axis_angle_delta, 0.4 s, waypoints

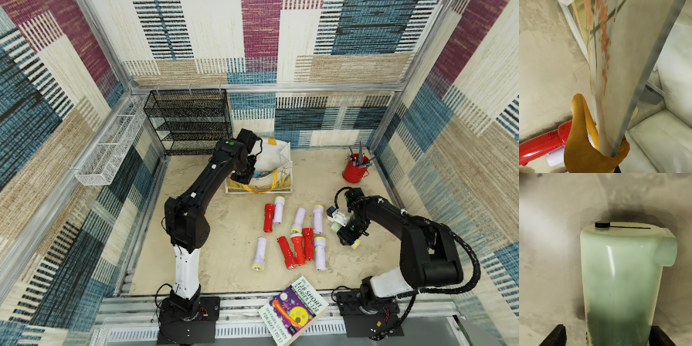R 225 -295 28, -3 0 -100, 63 -77 -2, 60. L 421 97 196, 32 -15 -94, 84 -40 35, 4. Camera -117 58 880, 63 -1 -78, -3 -100 -2

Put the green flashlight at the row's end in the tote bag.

right position: 1.0 0.1 -0.4; rotation: 0.26 -0.97 0.02 1.7; gripper: 6.1
left rotation: -0.33 0.67 0.67 0.1; gripper: 0.0
